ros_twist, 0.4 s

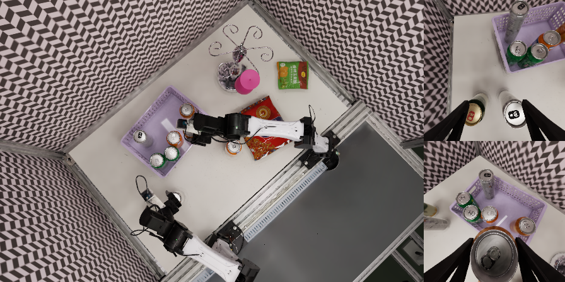R 415 90 220, 49 45 -75, 69 -73 1, 66. L 297 358 199, 60 -5 -80, -8 -100 0, 84. Camera 210 164 1382, 10 -9 -99, -66 -75 0

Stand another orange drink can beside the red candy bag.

right_twist: {linear: {x: -0.105, y: -0.019, z: 0.022}, angular: {x: 0.04, y: -0.01, z: 0.05}}
right_gripper: {position: 0.025}
left_twist: {linear: {x: 0.029, y: -0.039, z: 0.000}, angular: {x: 0.00, y: 0.03, z: -0.18}}
left_gripper: {position: 0.085}
